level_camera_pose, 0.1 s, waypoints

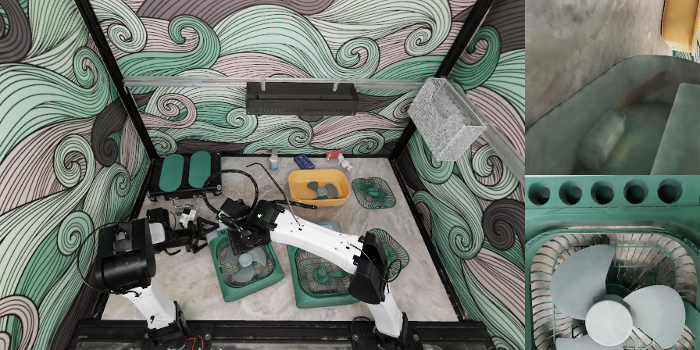R -47 737 351, -19 95 25, 92 8 38, 61. L -173 831 430, 85 40 35, 36 -92 15, 85. Camera 884, 1 76 65, 100 -1 0
R488684338481595525592508538061 L457708358585540535536408515085

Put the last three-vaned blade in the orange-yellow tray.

R488686334491598520590499544062 L457708357585540535537408516080
